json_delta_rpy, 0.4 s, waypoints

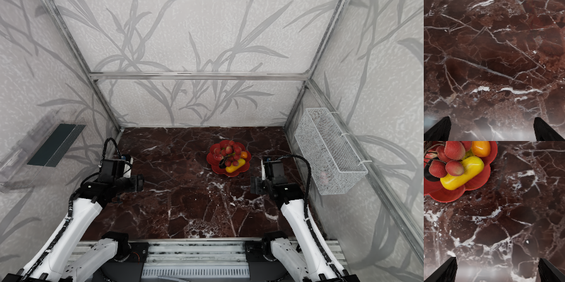R 237 -287 170, 56 -1 -83, -2 -100 0, 84. L 247 284 178, 59 2 -81, 2 -100 -1, 84. Camera -128 -59 888, 65 -1 -76, 0 -100 1

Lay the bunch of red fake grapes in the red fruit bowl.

{"right": {"position": {"x": 0.3, "y": 0.3, "z": 0.6}, "rotation": {"roll": 0.2, "pitch": 0.0, "yaw": 0.6}, "grip": 0.90}, "left": {"position": {"x": -8.7, "y": -1.4, "z": -7.6}, "rotation": {"roll": 0.0, "pitch": 1.9, "yaw": -1.8}, "grip": 0.91}}
